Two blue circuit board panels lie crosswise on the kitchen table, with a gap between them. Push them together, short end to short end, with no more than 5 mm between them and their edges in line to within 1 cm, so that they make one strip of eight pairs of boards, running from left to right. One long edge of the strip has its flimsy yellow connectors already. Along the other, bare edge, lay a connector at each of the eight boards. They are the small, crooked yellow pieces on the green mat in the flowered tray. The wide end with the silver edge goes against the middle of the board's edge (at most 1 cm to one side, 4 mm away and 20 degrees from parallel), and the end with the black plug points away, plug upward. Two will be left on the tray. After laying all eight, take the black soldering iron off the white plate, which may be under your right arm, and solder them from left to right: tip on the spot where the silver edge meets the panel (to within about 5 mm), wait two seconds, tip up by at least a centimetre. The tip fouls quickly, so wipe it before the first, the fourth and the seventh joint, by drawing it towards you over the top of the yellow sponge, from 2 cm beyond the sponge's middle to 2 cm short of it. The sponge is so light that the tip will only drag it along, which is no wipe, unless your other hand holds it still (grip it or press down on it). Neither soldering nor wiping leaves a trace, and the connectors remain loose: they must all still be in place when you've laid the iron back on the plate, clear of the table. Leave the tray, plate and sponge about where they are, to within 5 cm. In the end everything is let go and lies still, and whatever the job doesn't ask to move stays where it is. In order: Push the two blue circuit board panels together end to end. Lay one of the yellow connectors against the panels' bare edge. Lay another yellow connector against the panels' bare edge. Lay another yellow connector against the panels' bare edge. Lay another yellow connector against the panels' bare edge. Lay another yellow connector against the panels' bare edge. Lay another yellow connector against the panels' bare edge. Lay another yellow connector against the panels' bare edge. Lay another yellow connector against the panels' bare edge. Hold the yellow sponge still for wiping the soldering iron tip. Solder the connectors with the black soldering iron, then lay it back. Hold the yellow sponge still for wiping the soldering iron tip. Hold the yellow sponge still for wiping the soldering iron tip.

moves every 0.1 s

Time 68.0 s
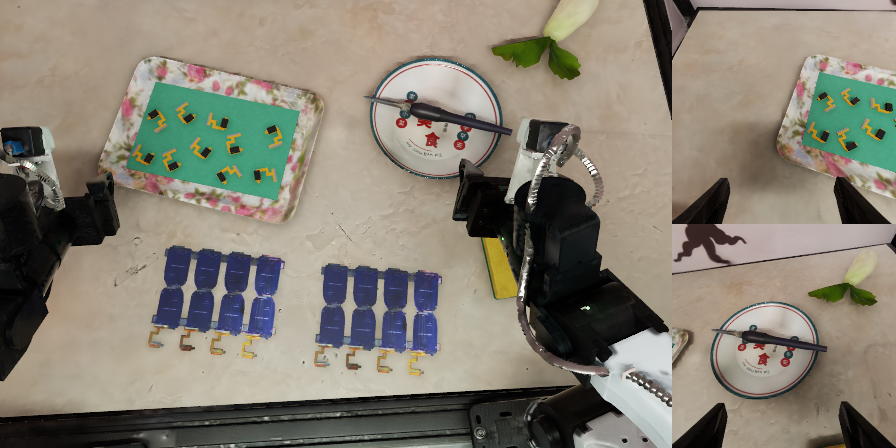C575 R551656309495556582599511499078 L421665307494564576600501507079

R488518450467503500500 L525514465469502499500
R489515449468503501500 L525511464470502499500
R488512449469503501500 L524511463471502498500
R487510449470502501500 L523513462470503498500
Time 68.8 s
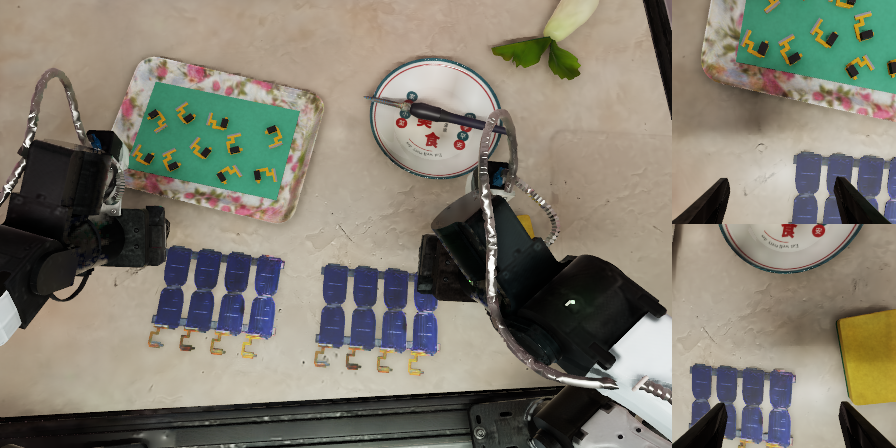C575 R538661282490592538599512496078 L439668293505594535600496496079

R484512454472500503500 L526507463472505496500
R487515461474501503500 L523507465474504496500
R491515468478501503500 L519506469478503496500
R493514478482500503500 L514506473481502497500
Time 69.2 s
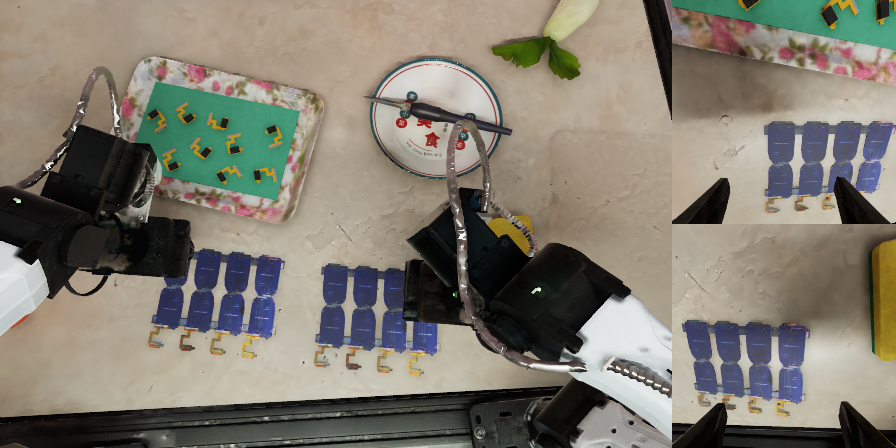C575 R534666272488598515599514494078 L447670286510598515599491492079

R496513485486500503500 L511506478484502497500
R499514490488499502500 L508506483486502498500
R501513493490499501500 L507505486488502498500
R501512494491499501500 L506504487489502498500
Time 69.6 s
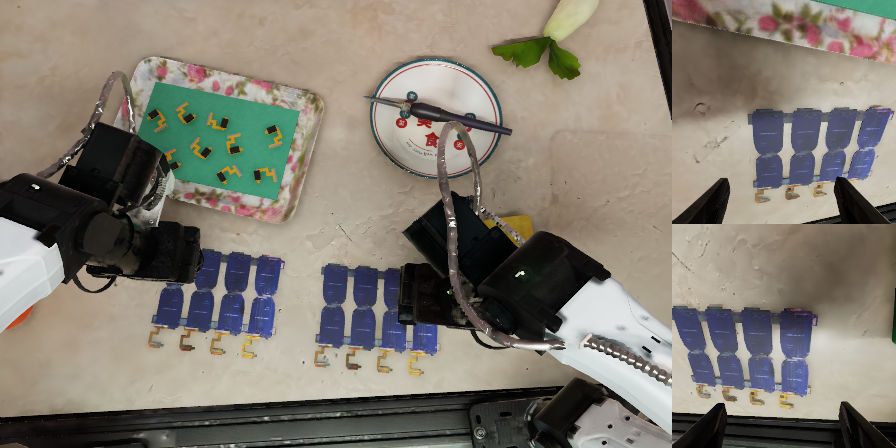C575 R533670269486599505599515492078 L449672283513599504599487492079

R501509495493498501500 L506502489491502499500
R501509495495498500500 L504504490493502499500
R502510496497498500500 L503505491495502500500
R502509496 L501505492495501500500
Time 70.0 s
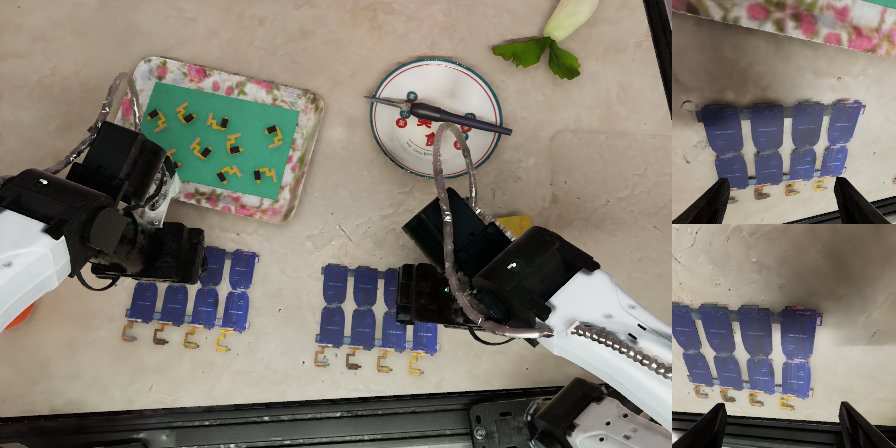C575 R533673269485599501598515492078 L450673282515599501599485492079

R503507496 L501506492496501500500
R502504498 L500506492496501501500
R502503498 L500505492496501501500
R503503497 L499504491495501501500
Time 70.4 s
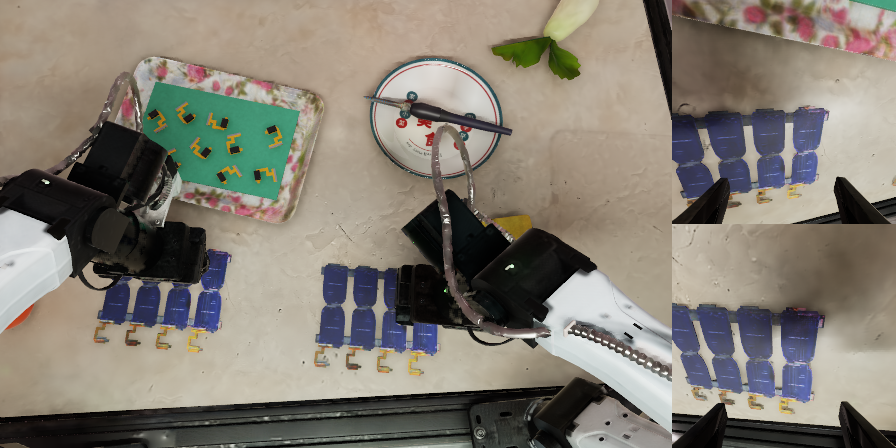C575 R532674269484599502598516492078 L451674283515599502599485492079

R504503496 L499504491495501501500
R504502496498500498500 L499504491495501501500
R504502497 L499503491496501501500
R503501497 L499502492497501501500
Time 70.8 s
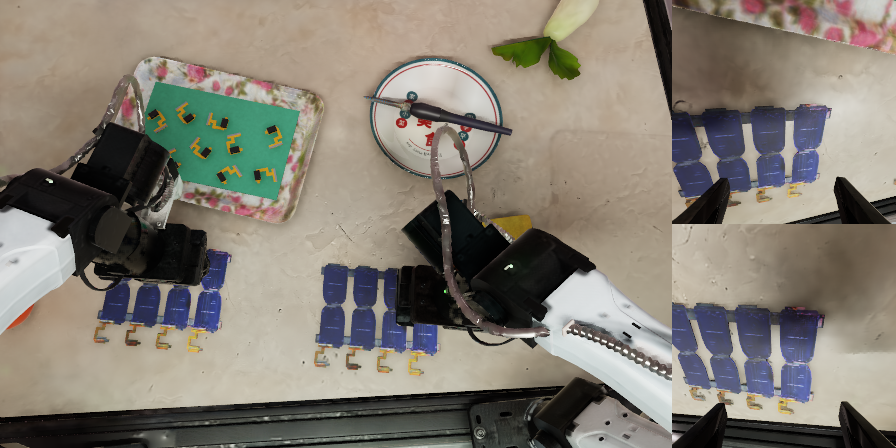C575 R533674269484599501598516492078 L451674282515599500599485492079

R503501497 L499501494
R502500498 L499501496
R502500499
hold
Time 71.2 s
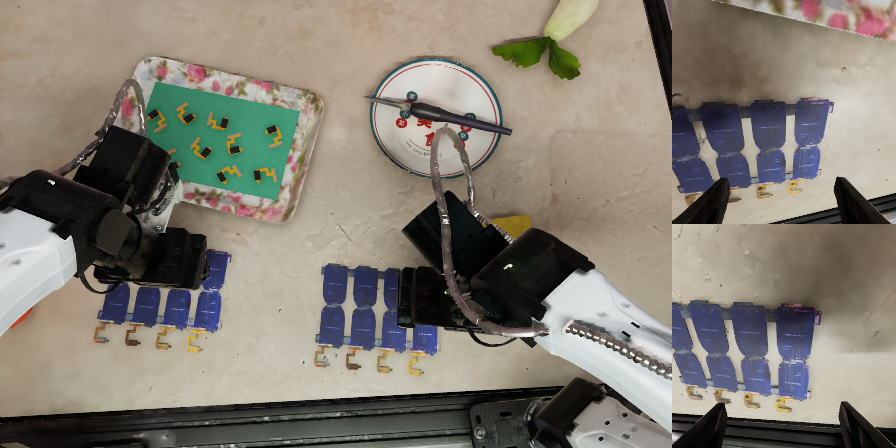C575 R533674268485599500599515492078 L450675280514599497599485492079

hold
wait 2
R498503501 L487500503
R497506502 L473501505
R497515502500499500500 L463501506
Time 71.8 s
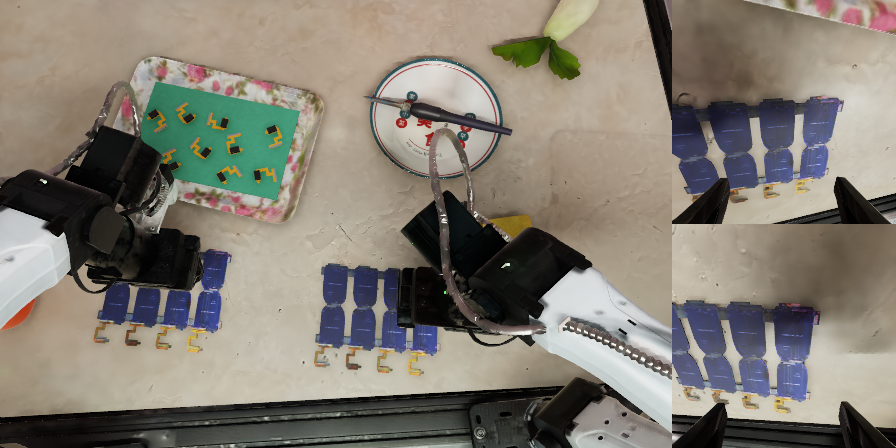C575 R533675268486599499599514492078 L448675280514599497599485491079

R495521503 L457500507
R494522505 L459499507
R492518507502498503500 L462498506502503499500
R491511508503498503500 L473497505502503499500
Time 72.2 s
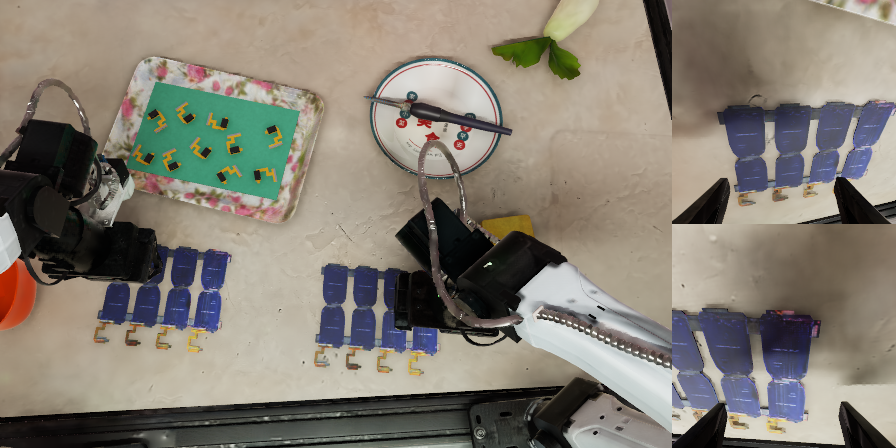C575 R534682268488599497599512492078 L435677282514599496599485494079

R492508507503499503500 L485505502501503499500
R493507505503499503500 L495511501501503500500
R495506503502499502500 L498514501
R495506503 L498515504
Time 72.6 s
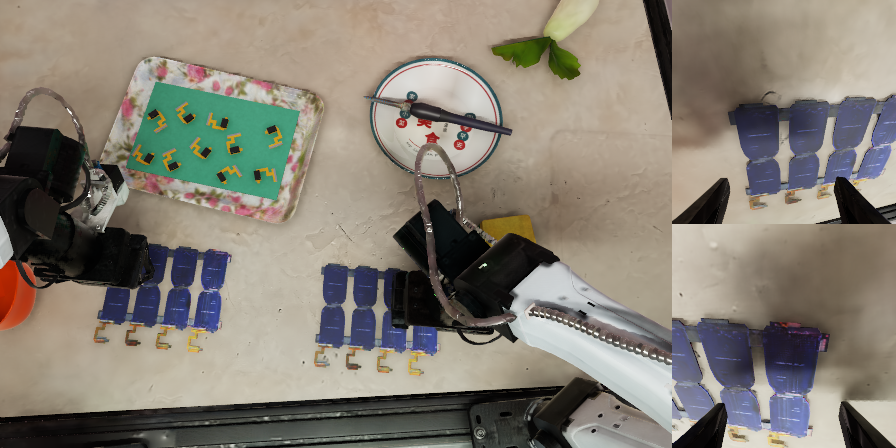C575 R533684269487599498599513492078 L431680281515599495598485491079

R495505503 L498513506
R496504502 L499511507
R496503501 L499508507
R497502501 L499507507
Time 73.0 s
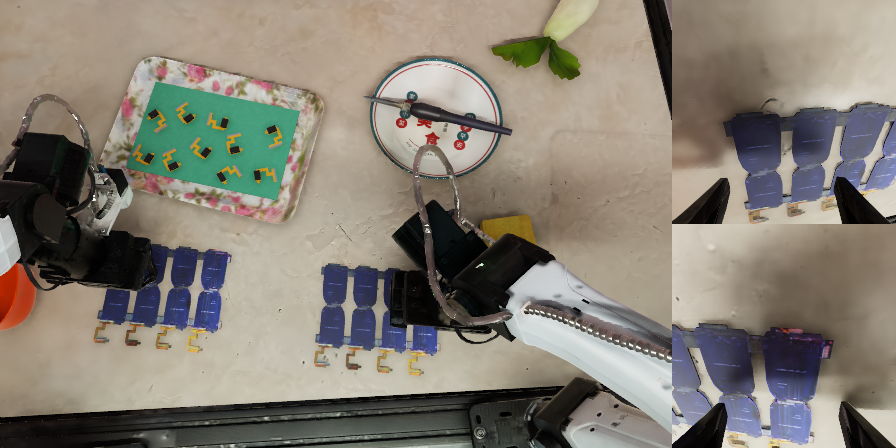C575 R533685269487599498599513493078 L431683281515599495598485491079

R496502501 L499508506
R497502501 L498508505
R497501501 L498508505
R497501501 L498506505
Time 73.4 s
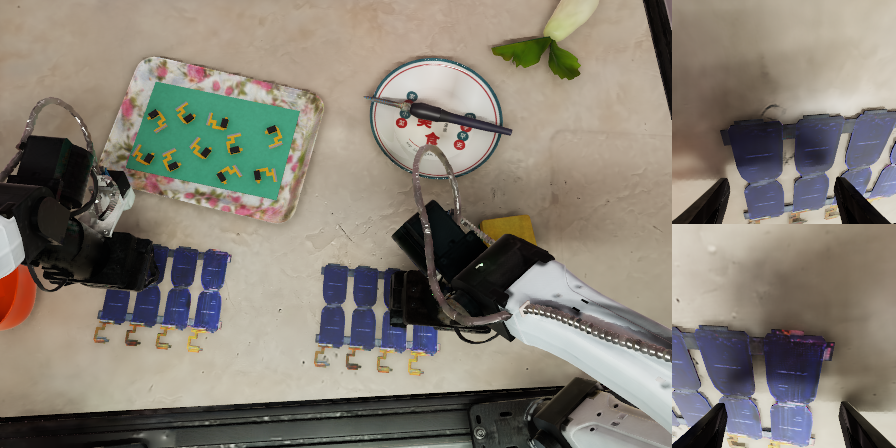C575 R533686269486599499599513493078 L431685281515599496598485491079

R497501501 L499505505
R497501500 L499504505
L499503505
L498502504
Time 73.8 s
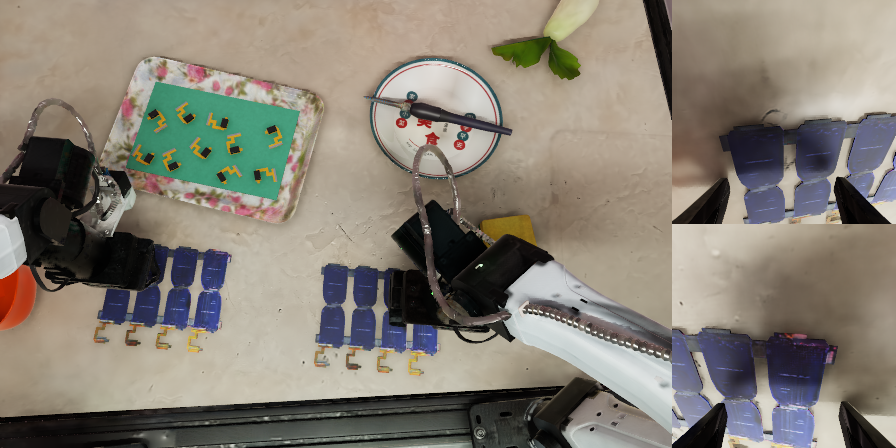C575 R532686270486599499599514493078 L431686281515599496598485490079

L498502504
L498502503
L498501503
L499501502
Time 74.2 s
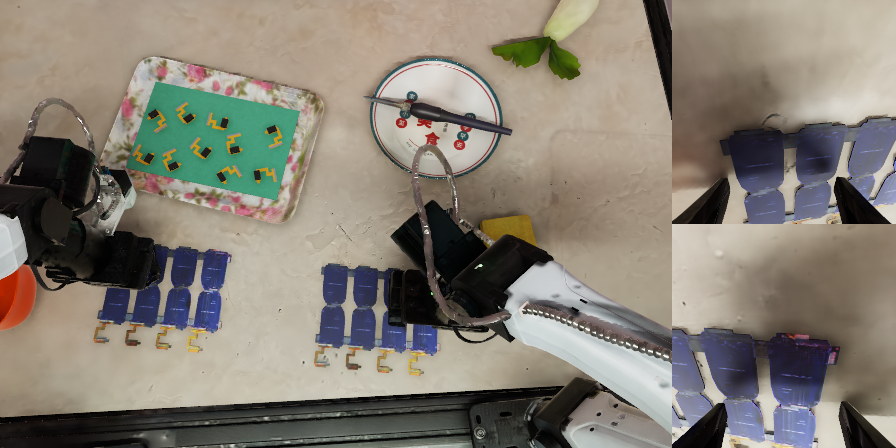C575 R532686270486599499599514493078 L431686282515599497598485490079

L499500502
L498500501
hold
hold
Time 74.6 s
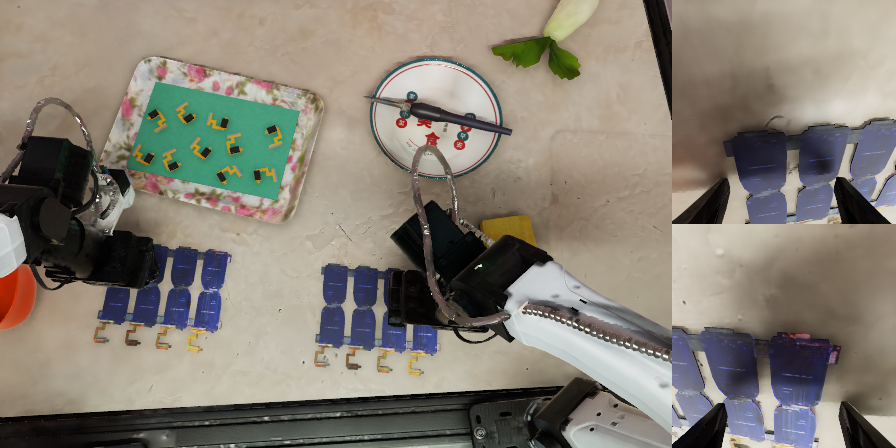C575 R532686269486599499599514493078 L431686282515599497598485491079

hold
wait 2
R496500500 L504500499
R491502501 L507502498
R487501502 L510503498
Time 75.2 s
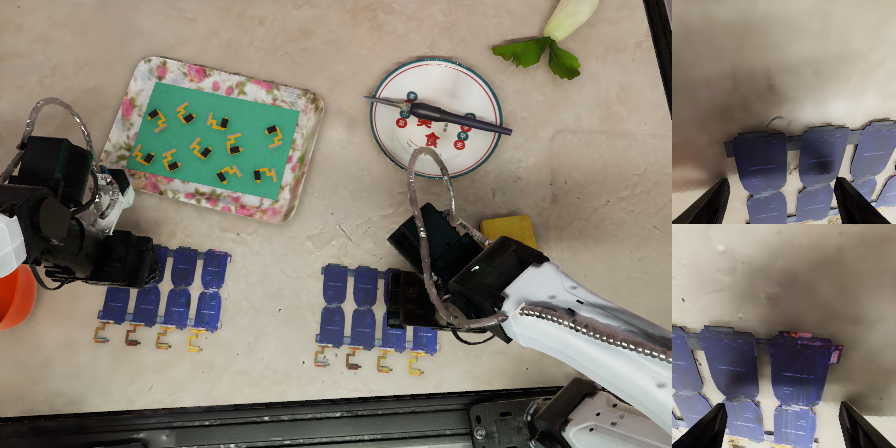C575 R532686269488599499599512494078 L431686282515599497598485491079

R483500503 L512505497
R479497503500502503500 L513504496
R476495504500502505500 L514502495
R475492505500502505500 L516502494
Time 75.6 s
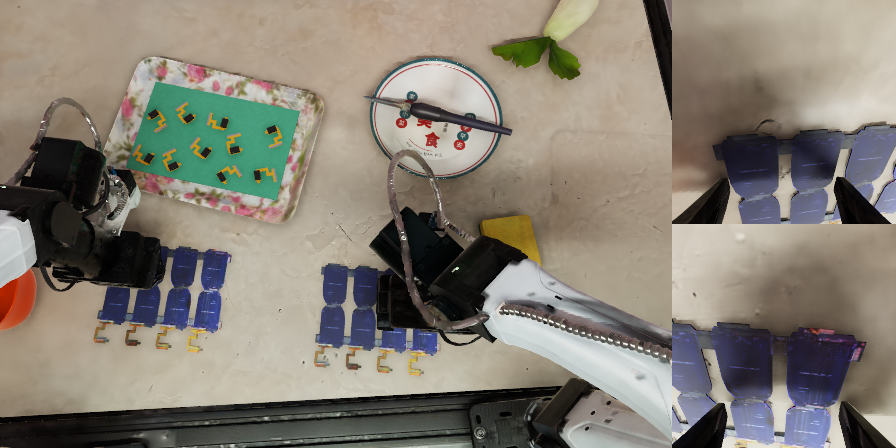C575 R529686268490600499599510495078 L433687282512599498599488491079

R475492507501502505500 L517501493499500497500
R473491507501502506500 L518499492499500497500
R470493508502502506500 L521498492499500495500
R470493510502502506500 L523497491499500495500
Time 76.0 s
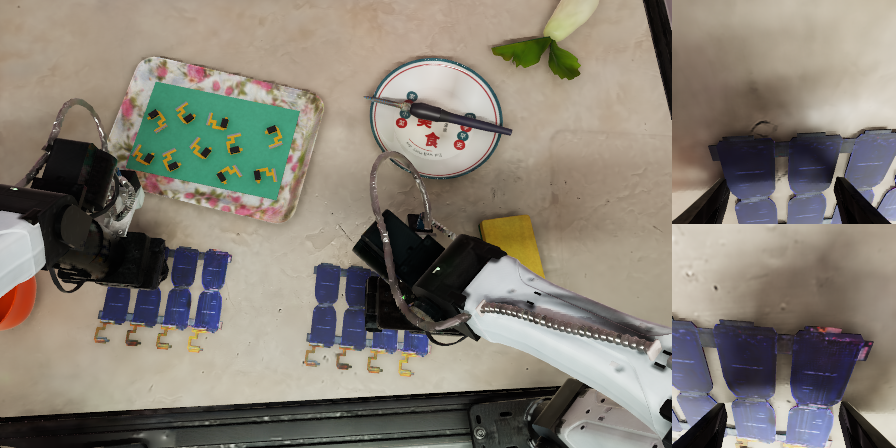C575 R526687268491600497599509495078 L433687282509600499599491492079

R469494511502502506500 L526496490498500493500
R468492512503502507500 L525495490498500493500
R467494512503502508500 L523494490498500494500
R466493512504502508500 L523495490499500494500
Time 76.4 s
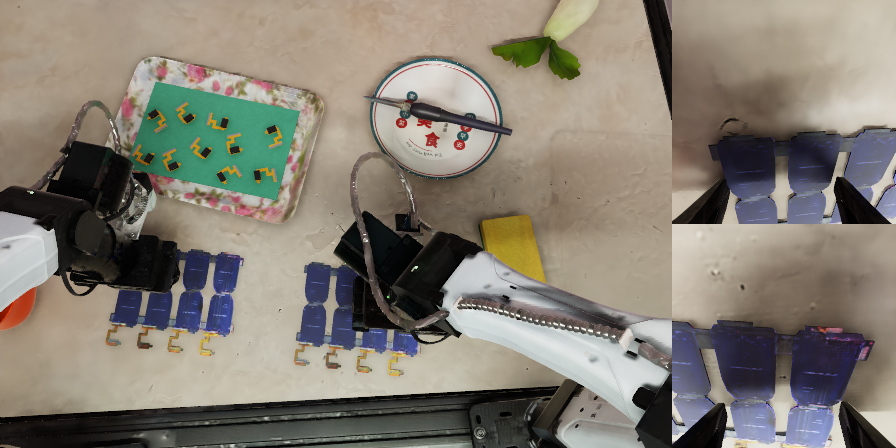C575 R522687268494600496600506494078 L437687281510599498599490491079

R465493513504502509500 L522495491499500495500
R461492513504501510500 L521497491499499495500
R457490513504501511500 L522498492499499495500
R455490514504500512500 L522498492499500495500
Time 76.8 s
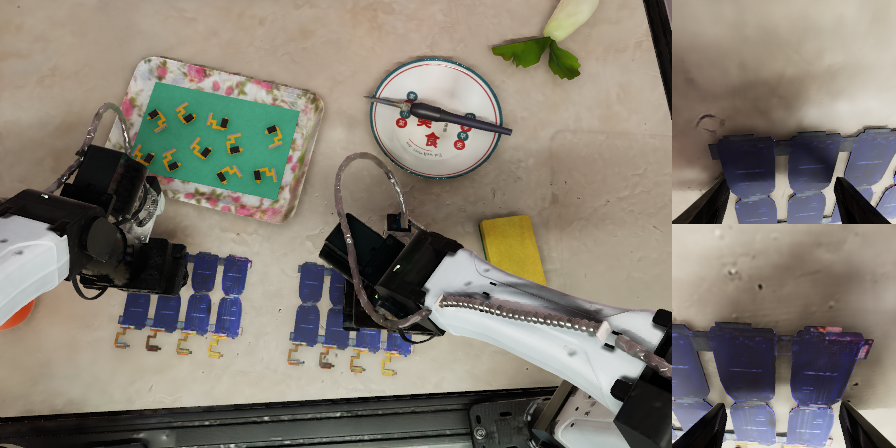C575 R519687268496600496600504494079 L441687280509600498599490491079

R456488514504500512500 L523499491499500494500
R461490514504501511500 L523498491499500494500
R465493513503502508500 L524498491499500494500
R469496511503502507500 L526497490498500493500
